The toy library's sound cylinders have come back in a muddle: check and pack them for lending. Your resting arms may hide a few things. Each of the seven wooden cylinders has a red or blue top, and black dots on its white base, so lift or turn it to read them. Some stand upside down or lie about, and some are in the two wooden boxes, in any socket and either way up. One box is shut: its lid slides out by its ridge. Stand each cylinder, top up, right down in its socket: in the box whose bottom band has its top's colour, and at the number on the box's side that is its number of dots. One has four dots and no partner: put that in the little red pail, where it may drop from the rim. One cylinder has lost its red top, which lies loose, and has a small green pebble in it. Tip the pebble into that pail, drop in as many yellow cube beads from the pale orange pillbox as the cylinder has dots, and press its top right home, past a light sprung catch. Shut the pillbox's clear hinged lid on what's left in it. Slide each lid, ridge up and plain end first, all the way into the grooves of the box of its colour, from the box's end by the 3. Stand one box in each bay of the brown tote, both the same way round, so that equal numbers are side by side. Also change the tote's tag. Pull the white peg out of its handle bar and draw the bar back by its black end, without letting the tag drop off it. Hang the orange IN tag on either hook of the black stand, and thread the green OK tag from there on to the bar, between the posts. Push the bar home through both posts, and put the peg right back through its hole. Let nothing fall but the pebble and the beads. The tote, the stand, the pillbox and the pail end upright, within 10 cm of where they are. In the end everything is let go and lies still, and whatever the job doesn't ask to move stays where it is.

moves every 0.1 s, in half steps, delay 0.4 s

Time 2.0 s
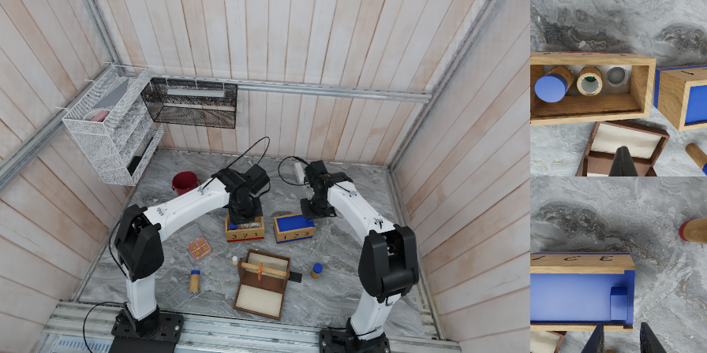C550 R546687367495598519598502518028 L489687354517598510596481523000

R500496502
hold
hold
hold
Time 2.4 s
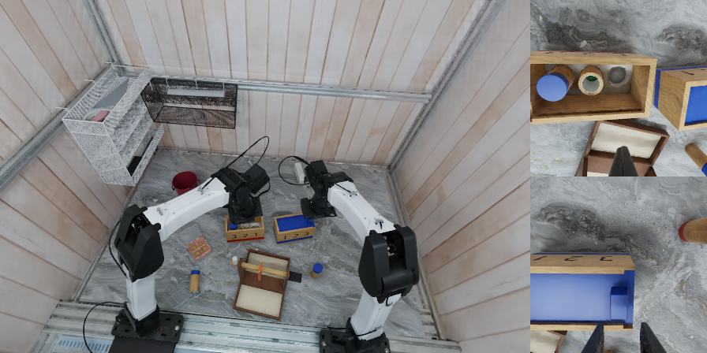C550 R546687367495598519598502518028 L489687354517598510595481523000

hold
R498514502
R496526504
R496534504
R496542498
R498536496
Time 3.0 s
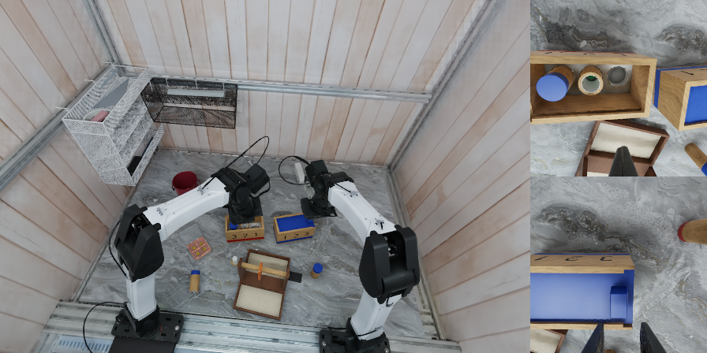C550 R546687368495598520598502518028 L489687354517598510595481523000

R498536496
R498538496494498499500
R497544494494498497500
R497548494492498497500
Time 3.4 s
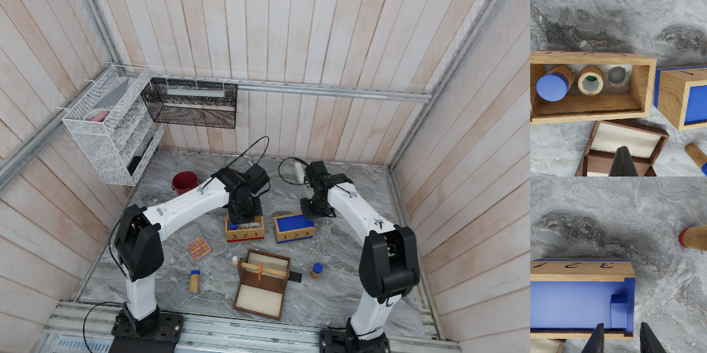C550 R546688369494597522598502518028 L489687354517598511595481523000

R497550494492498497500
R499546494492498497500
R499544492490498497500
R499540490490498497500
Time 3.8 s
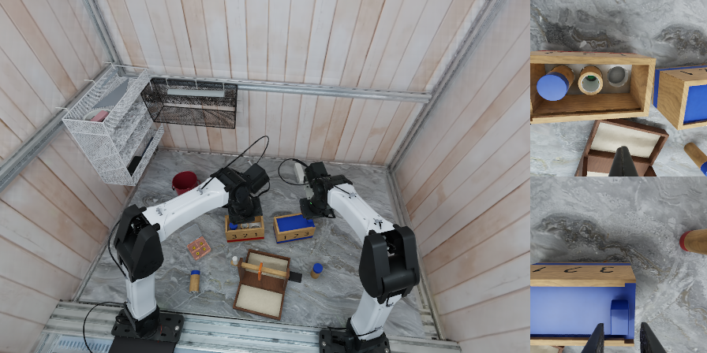C550 R545689370494597524598502518028 L489686354517598511595481523000

R499540490490498497500
R499538490490498497500
R499538488490498497500
R499534488490498497500
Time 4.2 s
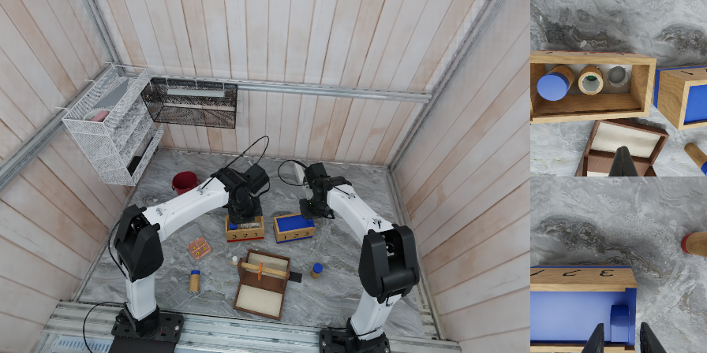C550 R545690370493597524598502518028 L489687354517598511595481523000

R499522492494498499500
R500506498
hold
hold
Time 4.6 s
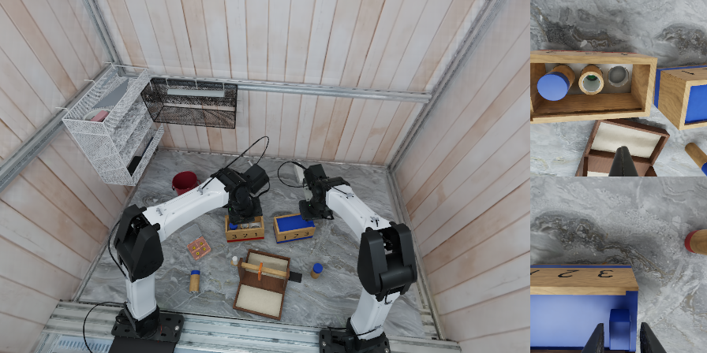C550 R545694369494598520598502518028 L489687354517598510595481523000

hold
R521498504
R541500507500496500500
R557498510 L518506502
R566498511 L537512506500498500500
R563496509 L553518508
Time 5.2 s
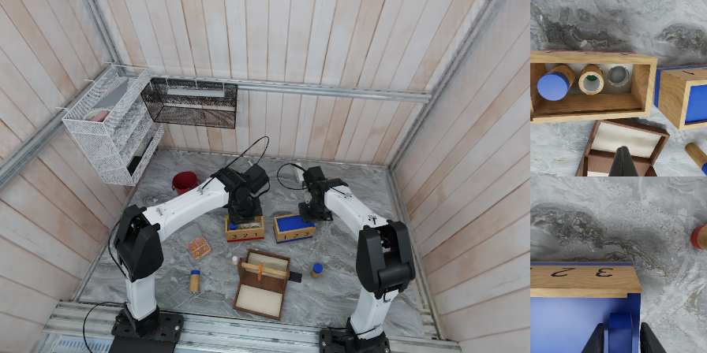C550 R545695369494598520598502519028 L489687354517598510595481523000

R559496509500494498500 L566524513
R561494509500496498500 L566532511
R562494511 L562532511
R543494509 L543524509
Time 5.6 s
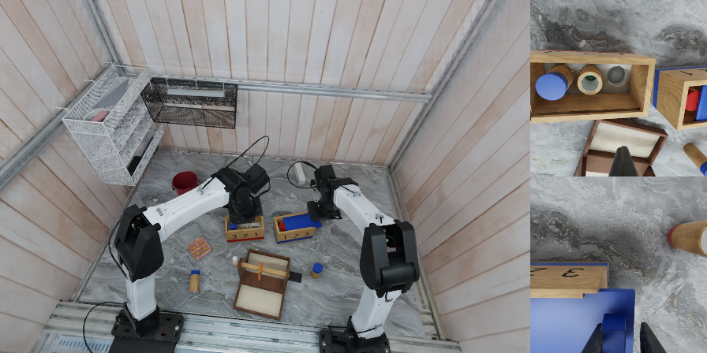C550 R555696371494598519598502518028 L491686355518598511595480523000

R537494510502498498500 L539522510
R533492510 L538522512
R540490512 L540522514
R536490512 L529524509499500506500
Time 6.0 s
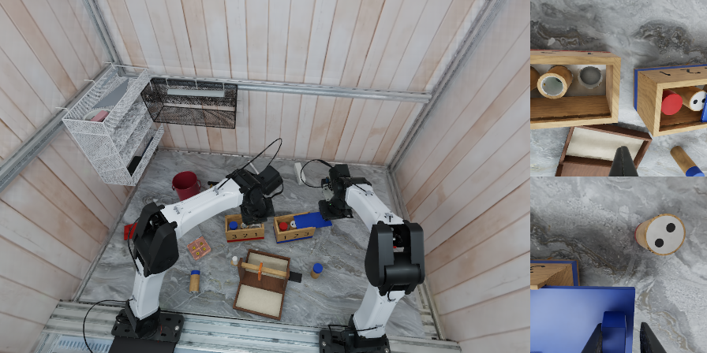C550 R565696372494598519598502518028 L501689355519598510595479523000

R525492511 L523524505499500506500
R515492508 L521524506499498506500
R513494509 L523524505501498506500
R513494509 L525524503501500506500
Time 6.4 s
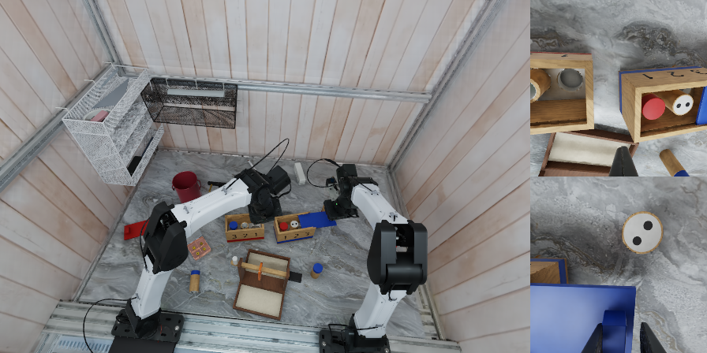C550 R568696372493598520598504519028 L506690357520597511595478523000

R513494507 L523524503501500506500
R511494507 L523524507501500506500
R510494503 L519524506501498506500
R506496501 L513524505501498508500
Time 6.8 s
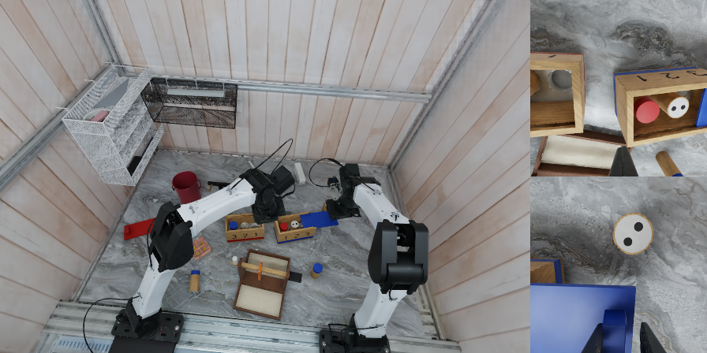C550 R569695373493598519598503520028 L508691357520597510595478523000

L506522503501498508500
L506520503501500508500
L505520506501500506500
L507520505501500506500
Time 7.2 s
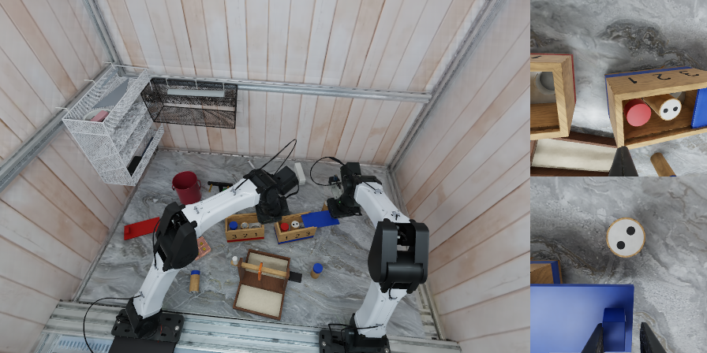C550 R570695374494598520598503519028 L511691357521597510595478523000

L502518504
L502512502
hold
hold
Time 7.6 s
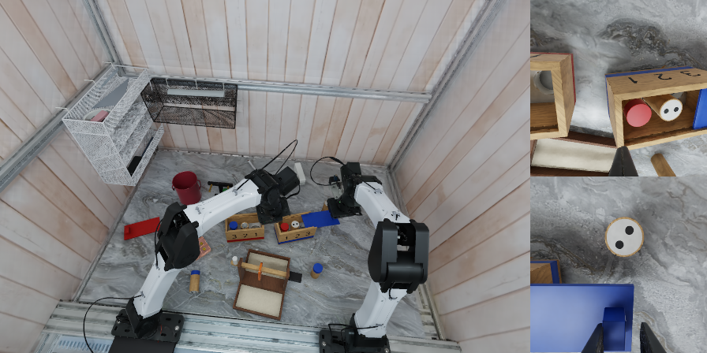C550 R570695374494598520598502519028 L511693358519598510595479523000

hold
hold
hold
hold
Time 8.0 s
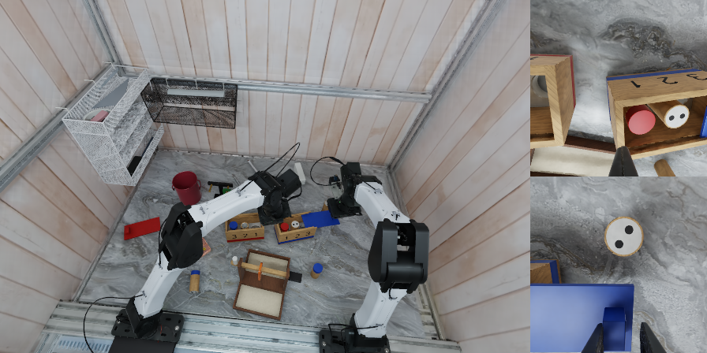C550 R570695373494598520598502519028 L511694358517598511595481523000

R494504503498498504500 L502510500500496500500
R486508504499494508500 L506520497500492500500
R486508504499494508500 L506532495500492500500
R486508502499494508500 L503542494500492500500
R488506501499496508480 L500548496
R488506501499498508480 L500542500
R490506501499498506491 L502524504
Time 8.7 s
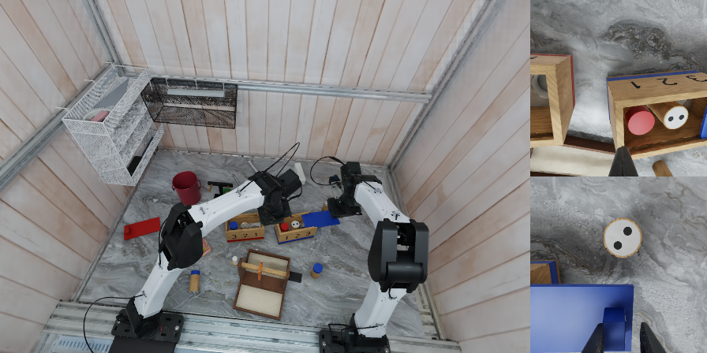C550 R570695374494598519598502520028 L512695358518598511595480526000

R490506501499498506493 L502516504
R492502501500498502493 L502516504
R492500501500498498493 L502516504
R492500501 L502516504
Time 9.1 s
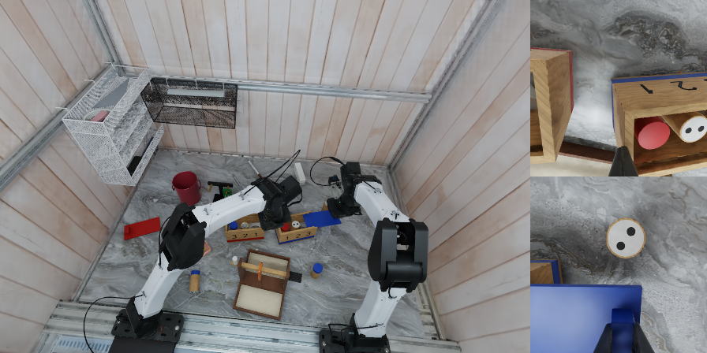C550 R570695374493598519598503521015 L512700357516598511594481528000

R492500501 L502516504
R494500501 L502516502
R494500501 L502516504
R506500501 L502516504
R519500504 L502516502
R531500507 L502516504
R539500508 L502516504
R547498507 L502516504
R549498506 L502516502
R545496503 L500516502
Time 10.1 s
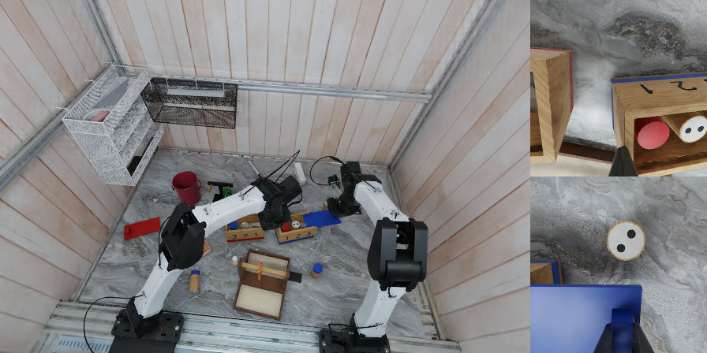C550 R570695375493598519597502522015 L512700357516598511594481528000

R542496497498498498490 L500516502
R536480500 L500516502
R533466504500498500490 L500516502
R526452447 L496494500
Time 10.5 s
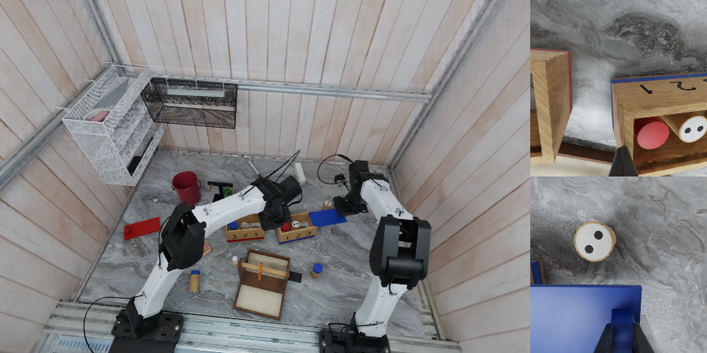C550 R577695376493598519598503521015 L512700357516598511594481528000

R521448383496502502490 L490472499
R503442329494498503490 L490474499
R485426318498494502490 L492474501
R460428325502484502490 L496476500
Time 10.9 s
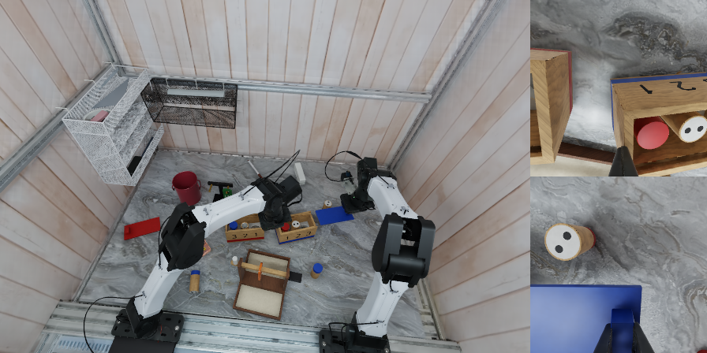C550 R583692378495598520598500521015 L512700357516598511594481528000

R444444329498478504490 L498476500
R422458346498464504490 L444464500504492496500
R404464364502454504490 L389454501504484496500
R423480408501462506490 L397456500504486496500
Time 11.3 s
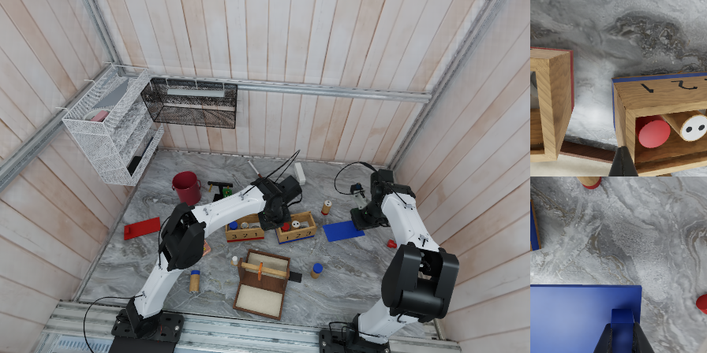C550 R583682351496598519598500522015 L511700357516598511594482528000

R457494444497478506490 L443460513507490493500
R487508471493494507490 L493482513505498493500
R492512481493498505490 L504504498
R492508485496498504490 L502508496
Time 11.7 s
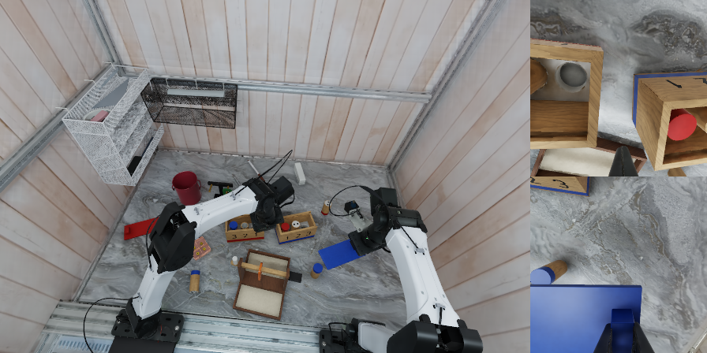C550 R570674332493597522591497541015 L499696355514599510593484534000

R492508485496498504490 L502508496
R492506487 L502508496
R493500491 L501506494
R495496494 L502502496
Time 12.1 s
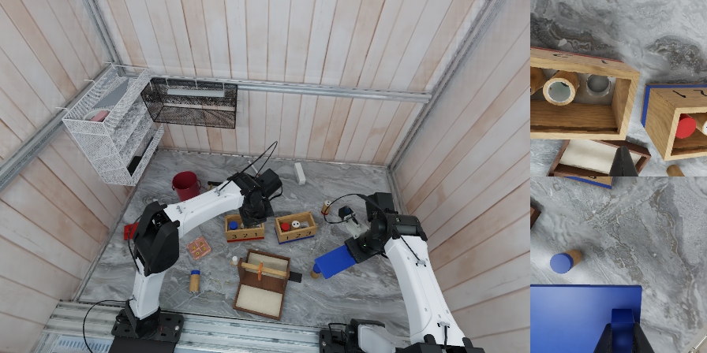C550 R570674330492598520590498543015 L497693357516598513591480535000

R498498498 L502502496
hold
hold
hold
